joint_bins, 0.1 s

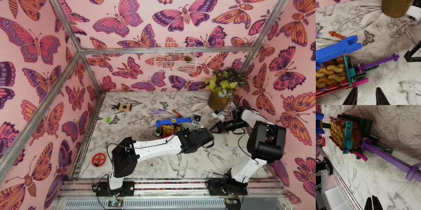R joints -17 103 69 -73 -48 -38, 288 -260 116, 4 77 -63, 25 -62 -74, 0. L joints -72 110 93 -36 -36 -39, 249 -127 187, 72 -27 -64, -35 -94 0, 28. Camera -120 61 885, 63 1 -78, -1 -100 -2

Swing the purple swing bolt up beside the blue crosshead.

121 136 126 132 124 131 0 128 128 128 128 128 128 72
